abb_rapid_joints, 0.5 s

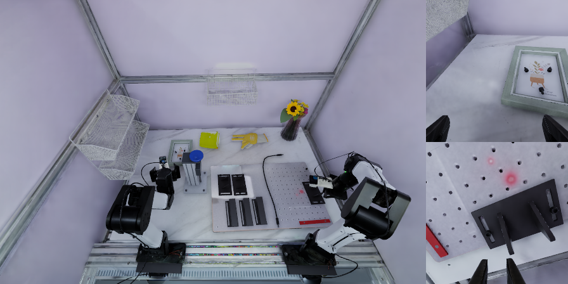R joints -35 94 64 -63 -7 -107, 236 -440 87, 4 12 -99, 95 -31 0, 17. L joints -2 91 19 52 -21 0, 375 347 95, 89 32 -33, 29 -95 -12, 95. Camera -117 64 879, 65 3 -76, 2 -100 -3
T_ROB_R: MoveAbsJ [-34.8,93.9,64.5,-62.8,-7.2,-106.9], vmax, fine, tool0;
T_ROB_R: g_MoveTo 17.2;
T_ROB_L: MoveAbsJ [-1.9,91.1,18.8,52.0,-20.8,0.0], vmax, fine, tool0;
T_ROB_L: g_MoveTo 94.8;

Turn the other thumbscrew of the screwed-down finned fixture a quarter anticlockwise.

T_ROB_R: MoveAbsJ [-28.9,97.6,71.1,-65.6,-3.7,-76.0], vmax, fine, tool0;
T_ROB_R: g_MoveTo 17.1;
